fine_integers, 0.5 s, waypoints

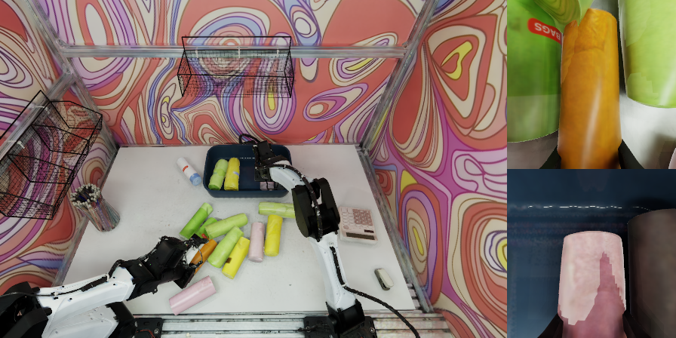R 554 -118 27, 54 -1 -84, -1 -100 1, 42. L 186 142 15, 42 -33 -84, -62 -78 0, 35. Camera -119 -61 885, 63 0 -77, -1 -100 0
55376,-11761,2653,30060,-159,8778,4199,18595,14157,1536,26921,-9375,7837,3456

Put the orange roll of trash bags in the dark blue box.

52968,-12362,9503,30352,2019,7068,5910,17864,14898,8543,27317,-9396,6916,0
